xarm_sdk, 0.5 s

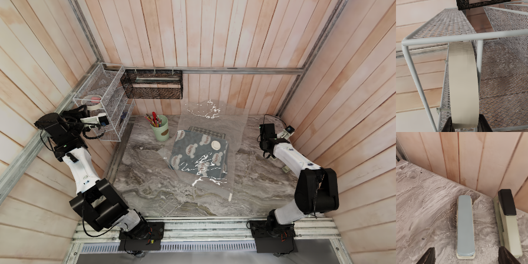R 376 -409 167, 41 -74 -54, -87 -49 0, 59. L 407 535 396, 100 7 -6, -7 10 -99, 22. Camera -121 55 881, 63 -2 -78, -1 -100 1
right.set_servo_cartesian([375.9, -409.4, 167.0, -179.8, -57.5, -60.9])
right.set_gripper_position(547)
left.set_servo_cartesian([406.6, 534.9, 396.4, -93.5, 5.8, -86.3])
left.set_gripper_position(200)

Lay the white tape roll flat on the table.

right.set_servo_cartesian([375.6, -408.6, 164.2, -180.3, -57.2, -60.5])
right.set_gripper_position(553)
left.set_servo_cartesian([409.1, 534.2, 394.9, -93.6, 6.2, -86.8])
left.set_gripper_position(197)
